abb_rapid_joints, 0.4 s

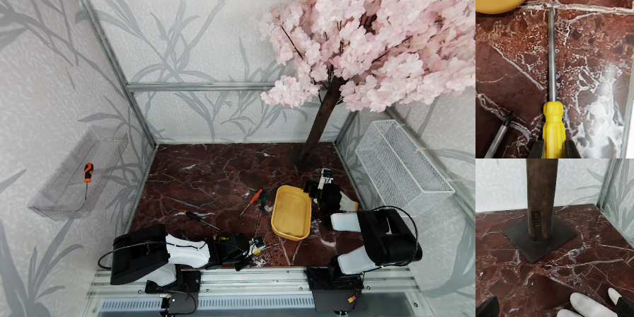R joints 3 87 20 50 15 3, 384 -328 112, 93 -20 -30, -20 -98 3, 94. L joints -72 82 21 12 -1 0, 96 6 17, 20 -62 -76, -95 -31 0, 17. Camera -121 63 886, 64 -1 -77, -2 -100 0
T_ROB_R: MoveAbsJ [3.4,87.1,19.9,49.5,14.5,3.0], vmax, fine, tool0;
T_ROB_R: g_MoveTo 94.4;
T_ROB_L: MoveAbsJ [-72.2,82.3,21.1,12.4,-1.1,0.2], vmax, fine, tool0;
T_ROB_L: g_MoveTo 16.7;

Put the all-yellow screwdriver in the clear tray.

T_ROB_L: MoveAbsJ [-70.9,66.2,30.0,-19.3,-1.0,2.0], vmax, fine, tool0;
T_ROB_L: g_MoveTo 1.1;
